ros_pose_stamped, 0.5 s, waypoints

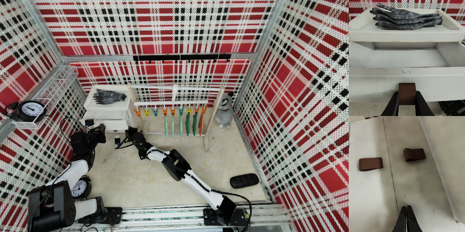R 488 269 89, 75 66 9, 7 -20 98, 0. L 393 359 204, 98 -3 -21, -3 -100 1, 20. Camera -122 -62 885, 67 1 -75, 1 -100 0
right_pose: {position: {x: 0.4878, y: 0.2686, z: 0.0891}, orientation: {x: 0.338, y: 0.586, z: 0.698, w: 0.234}}
right_gripper: {position: 0.0000}
left_pose: {position: {x: 0.3927, y: 0.3594, z: 0.2036}, orientation: {x: 0.778, y: -0.010, z: 0.628, w: 0.014}}
left_gripper: {position: 0.0197}

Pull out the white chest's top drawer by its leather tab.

right_pose: {position: {x: 0.4888, y: 0.2666, z: 0.0900}, orientation: {x: 0.344, y: 0.585, z: 0.696, w: 0.236}}
left_pose: {position: {x: 0.3938, y: 0.3610, z: 0.2091}, orientation: {x: 0.772, y: -0.009, z: 0.636, w: 0.012}}
left_gripper: {position: 0.0000}
